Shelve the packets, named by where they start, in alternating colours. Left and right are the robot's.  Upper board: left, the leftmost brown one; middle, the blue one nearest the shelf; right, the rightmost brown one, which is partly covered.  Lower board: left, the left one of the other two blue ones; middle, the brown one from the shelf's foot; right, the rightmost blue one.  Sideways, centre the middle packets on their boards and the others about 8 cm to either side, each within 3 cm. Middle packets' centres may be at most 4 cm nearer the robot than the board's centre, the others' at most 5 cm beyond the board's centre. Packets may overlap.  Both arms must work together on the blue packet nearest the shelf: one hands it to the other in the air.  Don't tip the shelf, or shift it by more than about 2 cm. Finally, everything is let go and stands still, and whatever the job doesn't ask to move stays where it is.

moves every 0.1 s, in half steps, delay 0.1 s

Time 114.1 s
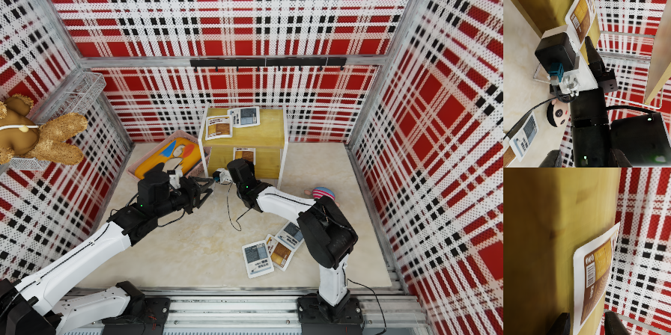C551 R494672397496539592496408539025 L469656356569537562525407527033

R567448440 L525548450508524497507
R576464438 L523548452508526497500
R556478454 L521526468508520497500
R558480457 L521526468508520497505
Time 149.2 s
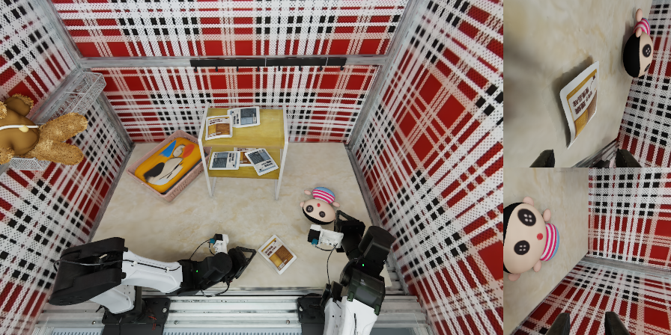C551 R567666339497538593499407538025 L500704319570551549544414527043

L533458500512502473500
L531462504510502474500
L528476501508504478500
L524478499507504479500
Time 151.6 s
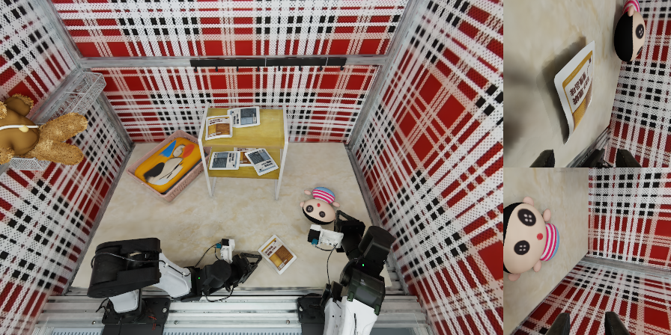C551 R567666339497538593499407538025 L506707316579539547534408520043

hold
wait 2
L500508503500508503500
L504512505500516503500
L506518505500524503500
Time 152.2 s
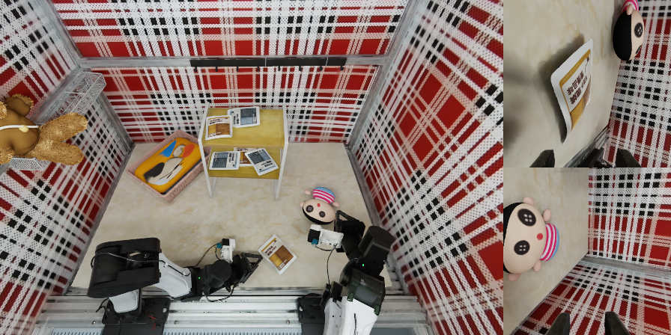C551 R567666339497538593499407538025 L506706316580539545534408520043

L506522508500528503500
L510528503500530503500
L510532497500532503500
L512530496500534503500
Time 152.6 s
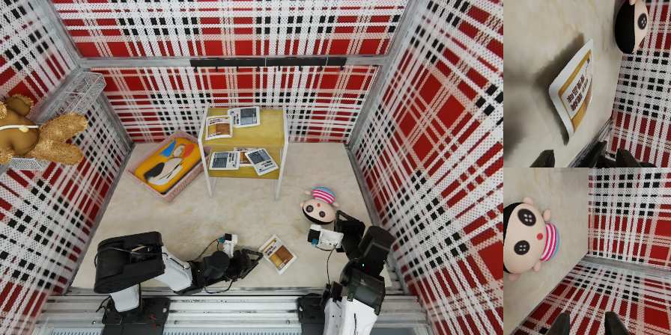C551 R567666339497538593499407538025 L507708319584540538536408517043

L510526497500534503500
L516530498500526500500
L521536494500520500500
L522542493500514503500
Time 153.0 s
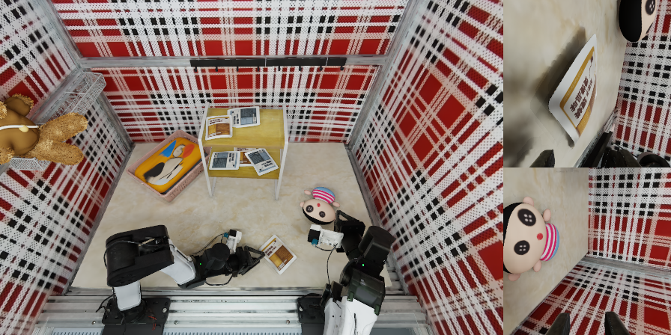C551 R567666339497538593499407538025 L509710320587540528538408513043

L522538498500508503500
L525526503
L528522503
L531520507500504497500
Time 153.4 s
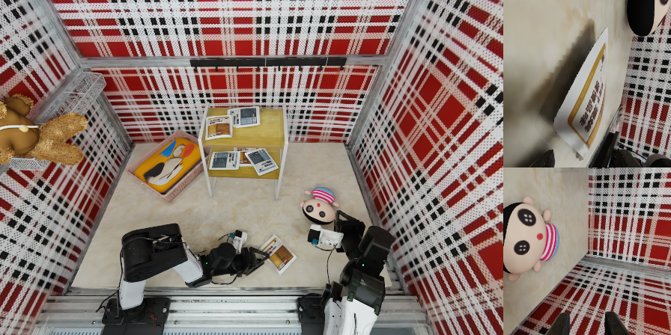C551 R567666339497538593499407538025 L514714321588540525538408512043

L535520506502504493500
L536520505503504490500
L538514503501504489500
L526512500499504493475
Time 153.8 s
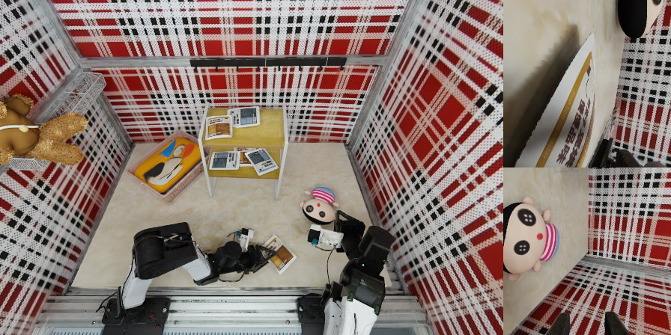C551 R567666339497538593499407538025 L519714323590535526534406510043

L513514497499502496475
L501516494497502500468
L495520491497502500481
L495518491497502502489
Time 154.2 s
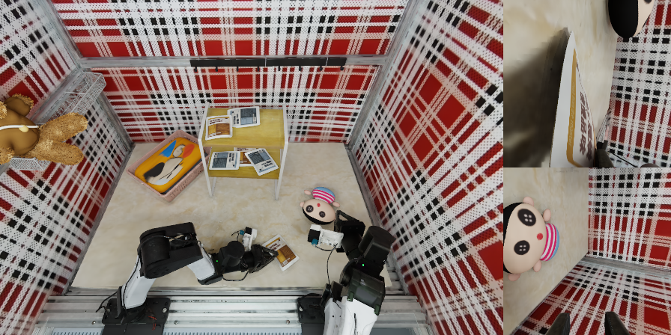C551 R567666339497538593499407538025 L522713324591531526530405508011

L493516491497504502490
L493506491495504504491
L491496492495504504491
L488476491
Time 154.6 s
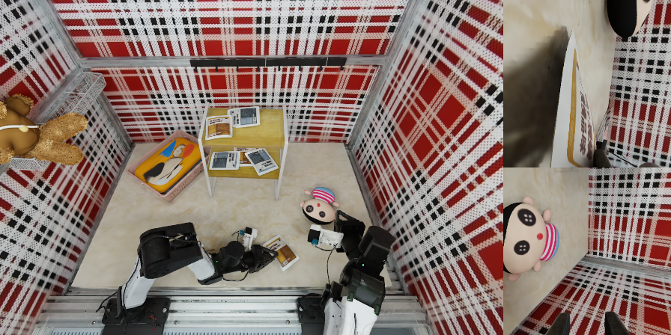C551 R567666339497538593499407538025 L522712324591532526530405508009

L485458491
L485472491
L485498491494502505492
L485528491493502511492
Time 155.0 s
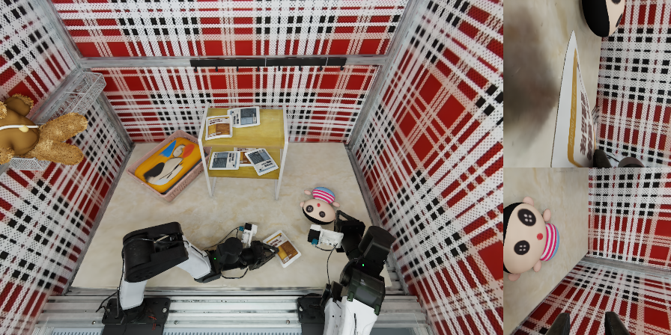C551 R567666339497538593499407538025 L522702324592528526527404506009

L485536491493502511492
L488530491493502508492
L488526491495502506492
L489524493495502506492
